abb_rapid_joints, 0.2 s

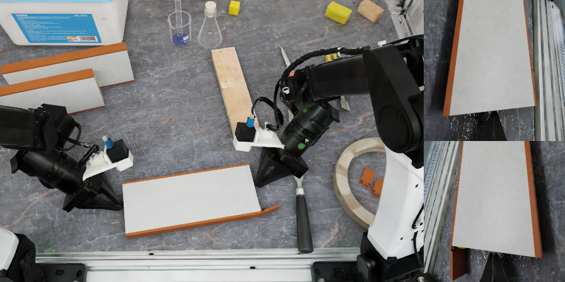R joints 17 113 60 -61 -43 -81, 196 -124 20, -49 55 -67, 85 14 -50, 0. L joints -6 94 34 -44 47 68, 145 164 20, -28 -70 -66, -86 -13 50, 0. Camera -119 -8 727, 50 -2 -87, -1 -100 2
T_ROB_R: MoveAbsJ [16.9,113.5,60.2,-60.5,-42.6,-81.2], vmax, fine, tool0;
T_ROB_R: g_MoveTo 0.0;
T_ROB_L: MoveAbsJ [-6.4,93.9,33.7,-44.5,47.4,68.1], vmax, fine, tool0;
T_ROB_L: g_MoveTo 0.0;

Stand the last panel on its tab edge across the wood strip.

T_ROB_R: MoveAbsJ [16.9,113.3,59.2,-59.5,-43.5,-80.8], vmax, fine, tool0;
T_ROB_L: MoveAbsJ [-6.3,94.1,33.7,-43.9,47.5,67.7], vmax, fine, tool0;
